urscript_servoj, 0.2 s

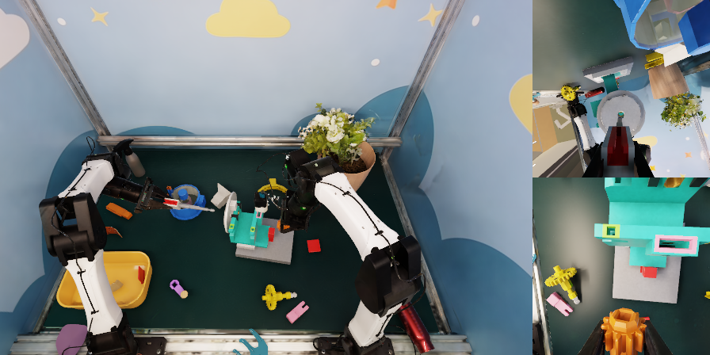R joints 25 98 94 -78 -19 -59, 288 -118 192, -3 34 -94, 99 -9 -6, 35. L joints 12 125 104 -90 58 -48, 385 240 152, -2 -87 -50, 95 -18 27, 22. Camera -117 -63 898, 63 0 -77, 0 -100 0
servoj([0.4276, 1.7173, 1.6410, -1.3661, -0.3374, -1.0234]) # right
rq_move(164) # right
servoj([0.2030, 2.1861, 1.8219, -1.5683, 1.0181, -0.8367]) # left
rq_move(198) # left

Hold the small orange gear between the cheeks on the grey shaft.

servoj([0.5392, 1.8194, 1.8603, -1.4201, -0.1937, -0.8778]) # right
rq_move(255) # right
rq_move(255) # left
